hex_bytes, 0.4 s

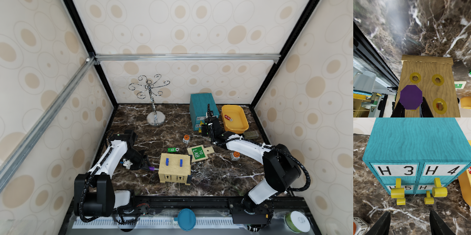R 195 734 549, -3 59 81, 100 -3 6, 50. L -147 763 299, 51 85 -14, 9 10 99, 17. Camera 883, 0 76 65, 100 -1 0

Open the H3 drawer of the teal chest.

7E078588283F7EB7EC765800800800800800800FFF
